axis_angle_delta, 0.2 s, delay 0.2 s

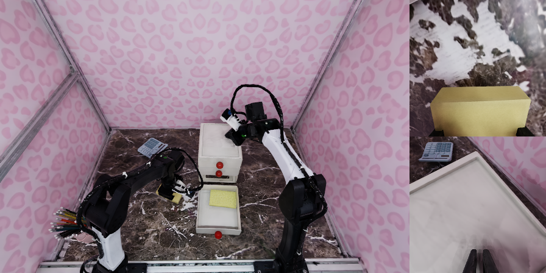R 489 -126 238, 46 55 -70, 79 -61 3, 8. L 306 125 43, -3 -7 -100, -91 41 0, 57. Camera -78 -12 896, 65 -1 -76, -1 -100 0

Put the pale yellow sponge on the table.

right position: -0.6 -0.8 -2.6; rotation: -0.42 0.87 -0.27 5.7; gripper: 0.7
left position: -0.1 -0.4 -2.6; rotation: -0.52 0.59 -0.62 2.0; gripper: 5.4
